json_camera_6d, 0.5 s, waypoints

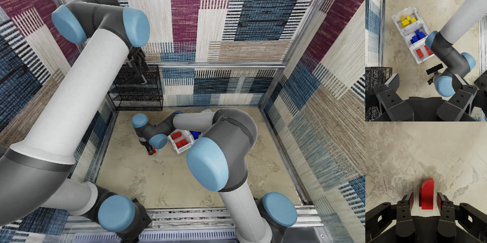R -202 176 952, 1 63 77, 46 69 -57, 40. L -152 -189 626, 28 60 75, 2 77 -63, 85. Camera 884, -1 -63 -77
{"right": {"position": [-0.202, 0.176, 0.952], "rotation": [0.890, -0.357, 0.286, 0.457, 0.686, -0.567], "gripper": 0.040}, "left": {"position": [-0.152, -0.189, 0.626], "rotation": [0.958, -0.198, -0.206, 0.024, 0.773, -0.634], "gripper": 0.085}}

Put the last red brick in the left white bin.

{"right": {"position": [-0.202, 0.177, 0.952], "rotation": [0.892, -0.353, 0.283, 0.452, 0.688, -0.568], "gripper": 0.000}, "left": {"position": [-0.152, -0.189, 0.626], "rotation": [0.958, -0.198, -0.206, 0.024, 0.773, -0.634], "gripper": 0.085}}
